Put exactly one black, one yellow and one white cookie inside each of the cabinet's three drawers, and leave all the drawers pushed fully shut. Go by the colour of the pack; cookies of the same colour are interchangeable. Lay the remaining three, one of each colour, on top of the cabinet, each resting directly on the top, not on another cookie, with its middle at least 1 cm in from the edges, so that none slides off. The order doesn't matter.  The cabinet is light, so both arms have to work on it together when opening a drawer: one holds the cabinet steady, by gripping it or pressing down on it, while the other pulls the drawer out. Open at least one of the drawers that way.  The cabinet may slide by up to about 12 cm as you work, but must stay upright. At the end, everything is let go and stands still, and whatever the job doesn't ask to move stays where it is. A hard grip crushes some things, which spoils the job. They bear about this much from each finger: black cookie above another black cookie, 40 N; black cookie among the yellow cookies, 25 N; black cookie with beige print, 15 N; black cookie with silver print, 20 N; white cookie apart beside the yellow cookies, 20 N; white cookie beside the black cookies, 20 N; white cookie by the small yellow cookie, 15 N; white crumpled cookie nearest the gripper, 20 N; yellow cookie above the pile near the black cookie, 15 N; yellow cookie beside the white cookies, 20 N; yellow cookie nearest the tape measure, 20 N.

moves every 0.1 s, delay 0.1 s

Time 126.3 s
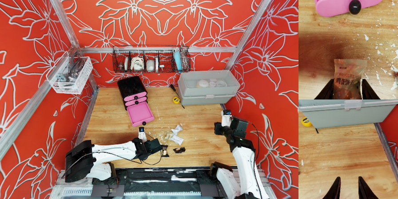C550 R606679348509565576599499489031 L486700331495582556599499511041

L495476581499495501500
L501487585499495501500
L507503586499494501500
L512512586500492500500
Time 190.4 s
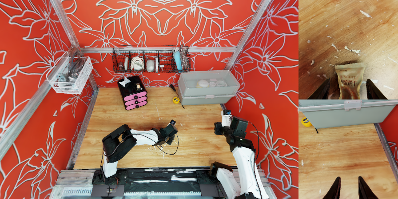C550 R606679348509564576599499489030 L532714345534581548582500442053

L499512496498502500495
L499512496498502500495
L498512496498501501495
L498509497498501501495
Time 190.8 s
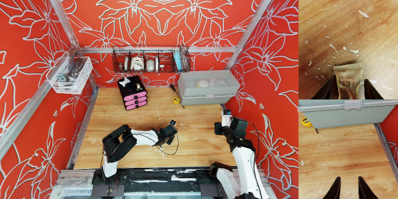C550 R606679348509564576599499489030 L532716344535581546581499441047

L499504499499500500495
L499501500500500500495
L500500500500500500495
L500499500500500500495
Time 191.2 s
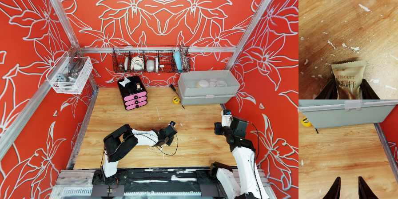C550 R606679348509564576599499489030 L532717343535582546581499441039

L499499500500500500495
L500499500500500500495
L500499500500500500495
L500499500500500500495
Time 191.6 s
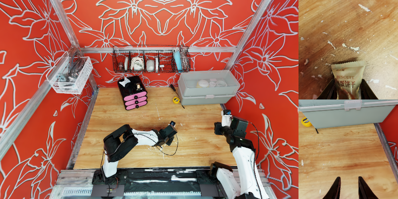C550 R606679348509564576599499489030 L532717343535582546581499441037

L499488500500500500509
L498476499
L499466500
L501456501
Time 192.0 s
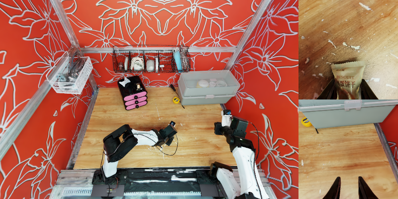C550 R606679348509564576599499489030 L530716343533583544581500441037

L505459503
L504470502
L500483500
L500488500
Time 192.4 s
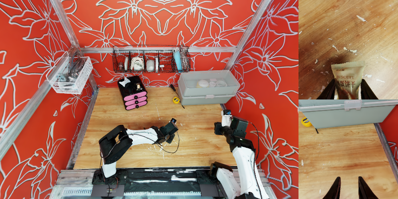C550 R606679348509564576599499489030 L531709343534583545581499441037

L502487501
L503486502
L504487502502500497500
L503491502
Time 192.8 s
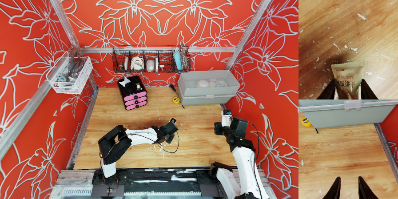C550 R606679348509564576599499489030 L531706343535582545581499441037

L502497501
hold
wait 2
L489486508501498499500
L477470517502497498500
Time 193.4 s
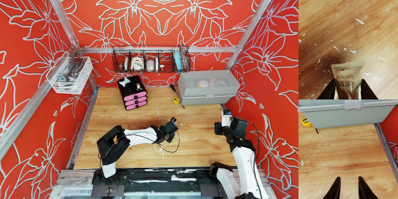C550 R606679348509564576599499489030 L531705344535582546581499441037

L458457529503495497500
L446451535503494498500
L440458537502493500500
L439468536500494502500
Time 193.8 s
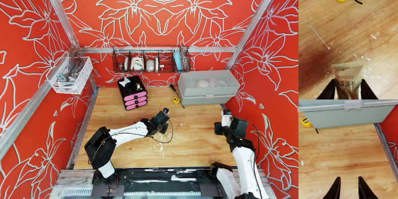C550 R606679348509564576599499489030 L516688357534577554586497450038

L442474537499494503500
L443474539499495502500
L445472542500494501500
L446470544501494501500
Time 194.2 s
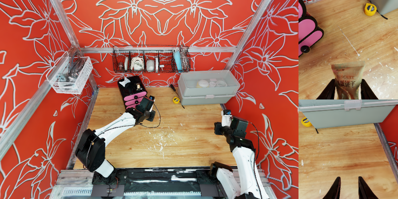C550 R606679348509564576599499489030 L495678373527576559592498461038

L448471547501494500500
L449475550501494500500
L450486553499493500500
L450493553498492501500
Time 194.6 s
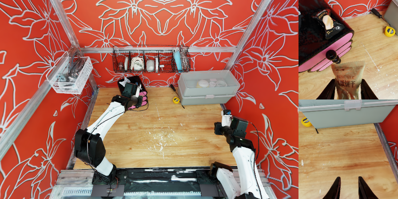C550 R606679348509564576599499489030 L475663392519571568596499473038

L455495553499493500500
L459495552501493500500
L475507545501496499500
L489518539501498499500
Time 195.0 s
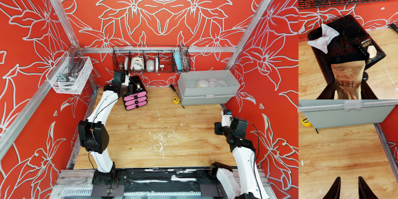C550 R606679348509564576599499489030 L459657409511568572599500484038

L502533527498501499500
L507538522496502500500
L507528516
L506518511
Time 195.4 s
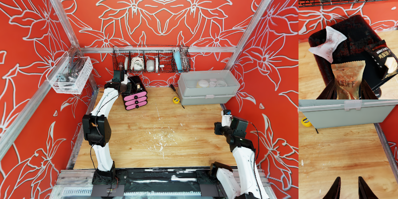C550 R606679348509564576599499489030 L458666415510572569599500485038

L506509509
L506505508
L506505508
L505506507
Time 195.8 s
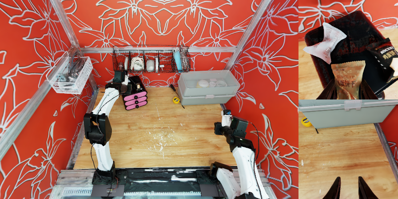C550 R606679348509564576599499489030 L458666415511571569599500485038

L505506506
L503507504
L502505502
L501502501
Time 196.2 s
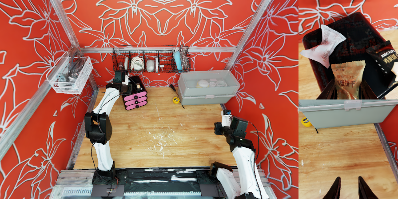C550 R606679348509564576599499489030 L459668417512571570599500484038

hold
hold
hold
L500500499500499500531
L500500499500499500531
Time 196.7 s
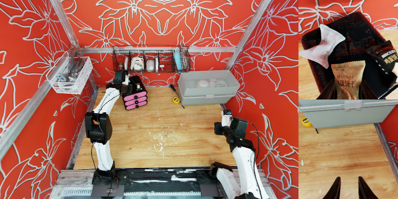C550 R606679348509564576599499489030 L459668417512571570599500484051

L499500500500499500517
hold
hold
hold
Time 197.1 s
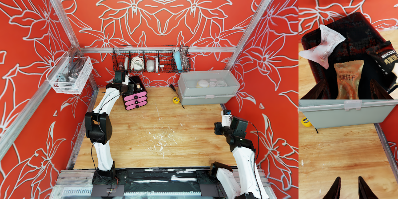C550 R606679348509564576599499489030 L459668417512571570599500484068

L498479490501500500500
L497458481
L496444463503500499500
L494434446505500499500
L498450428505499498500
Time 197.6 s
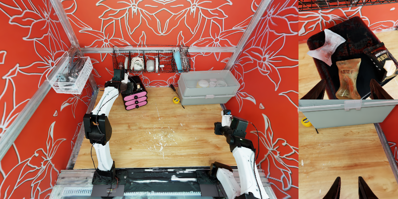C550 R606679348509564576599499489030 L458657412512569572599500484068

L503473421504497498500
L512515429496499500500
L518540445492500501500
L511535471493499501500
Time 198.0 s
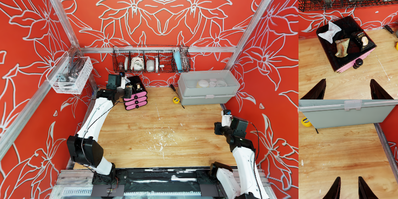C550 R606679348509564576599499489030 L463655387514569571598499482068

L502521486496498501500
L496501496
L495497497502497500500
L496498496
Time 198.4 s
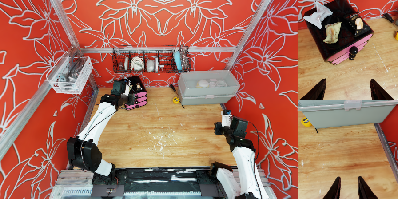C550 R606679348509564576599499489030 L464658386514571569598499482068

L496498496
L496498496
L497498497
L499499498
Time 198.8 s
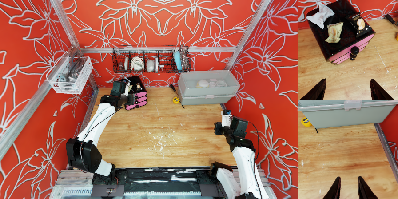C550 R606679348509564576599499489030 L463658385513570570599499483068

hold
hold
hold
hold
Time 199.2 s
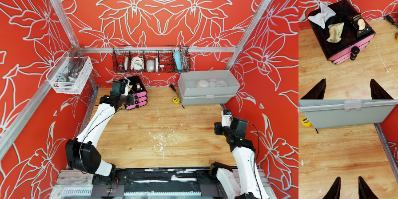C550 R606679348509564576599499489030 L463658385512570570599499484068

hold
hold
hold
hold
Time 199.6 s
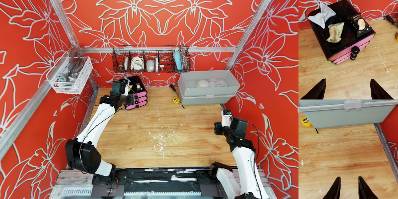C550 R606679348509564576599499489030 L463658385512570570599499484068

hold
hold
hold
hold
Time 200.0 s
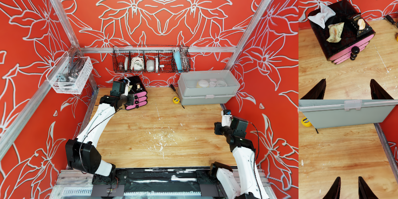C550 R606679348509564576599499489030 L463658385512570570599499484068

hold
hold
hold
hold
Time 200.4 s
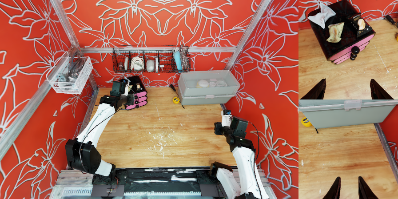C550 R606679348509564576599499489030 L463658385512570570599499484068

done
